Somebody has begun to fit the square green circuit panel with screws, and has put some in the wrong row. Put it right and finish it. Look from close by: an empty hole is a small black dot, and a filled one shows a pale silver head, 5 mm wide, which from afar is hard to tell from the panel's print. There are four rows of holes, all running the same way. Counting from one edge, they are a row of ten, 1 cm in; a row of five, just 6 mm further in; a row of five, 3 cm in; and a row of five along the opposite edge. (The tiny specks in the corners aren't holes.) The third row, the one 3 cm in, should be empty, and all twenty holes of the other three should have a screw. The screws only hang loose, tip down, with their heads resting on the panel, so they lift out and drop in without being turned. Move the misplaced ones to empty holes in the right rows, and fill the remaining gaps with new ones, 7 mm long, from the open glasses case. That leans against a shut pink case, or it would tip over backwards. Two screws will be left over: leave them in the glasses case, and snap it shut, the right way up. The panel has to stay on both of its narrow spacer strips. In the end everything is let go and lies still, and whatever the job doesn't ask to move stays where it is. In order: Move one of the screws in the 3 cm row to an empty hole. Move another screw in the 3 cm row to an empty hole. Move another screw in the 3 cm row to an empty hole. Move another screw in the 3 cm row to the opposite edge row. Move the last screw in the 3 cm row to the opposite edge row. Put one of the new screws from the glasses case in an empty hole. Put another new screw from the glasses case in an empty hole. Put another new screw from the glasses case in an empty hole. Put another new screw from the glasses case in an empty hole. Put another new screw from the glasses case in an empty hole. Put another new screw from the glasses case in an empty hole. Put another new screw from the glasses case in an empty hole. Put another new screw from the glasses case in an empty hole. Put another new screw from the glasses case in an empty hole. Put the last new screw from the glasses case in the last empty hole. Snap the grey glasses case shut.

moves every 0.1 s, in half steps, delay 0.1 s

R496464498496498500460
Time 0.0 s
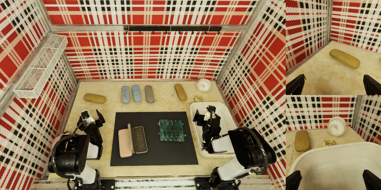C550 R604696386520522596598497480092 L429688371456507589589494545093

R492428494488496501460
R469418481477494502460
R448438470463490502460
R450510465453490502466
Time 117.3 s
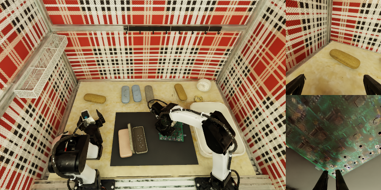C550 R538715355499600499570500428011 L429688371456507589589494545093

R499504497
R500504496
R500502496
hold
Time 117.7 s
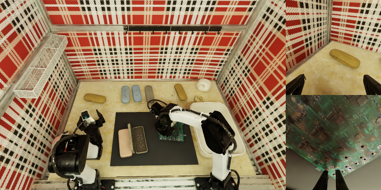C550 R538716355499600499570500428011 L429688371456507589589494545093

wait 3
R499506502
R498512504
R497516505502500501500
R499516502
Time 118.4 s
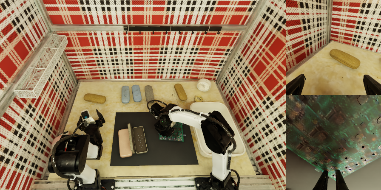C550 R538717355500600498570499428011 L429688371456507589589494545093

R502512501500500500500
R500506500
hold
hold
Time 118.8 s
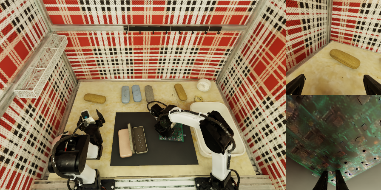C550 R538718355500600498570499428011 L429688371456507589589494545093

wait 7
R499502502500500500495
R499502502500500500495
hold
hold
hold
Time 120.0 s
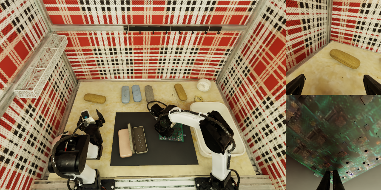C550 R538718355499600499570500428004 L429688371456507589589494545093

hold
hold
hold
hold
hold
hold
R501500498
hold
R501498498
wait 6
R500496500
R500496500
R500496500
R500494500
R500494500501500503500
R500492500
R500492500
R500492500
R500492500
R500492500
R500492500
R500492500
R500492500
R500494500
R500494500
R500494500
R500494500
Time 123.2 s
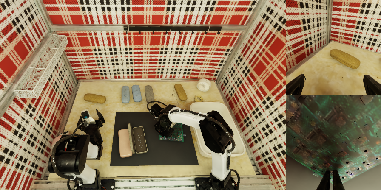C550 R538718355500600498570499428004 L429688371456507589589494545093

R497494501
R497494501
R498496504
R498498504
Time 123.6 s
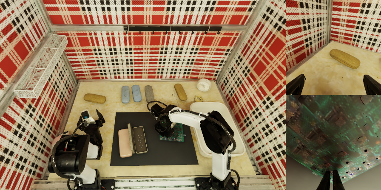C550 R538718355499600498570499428004 L429688371456507589589494545093

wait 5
R499500502502494501500
R499498502502490501500
R499498502502486501500
R499500502500484500500
R499500502500486500500
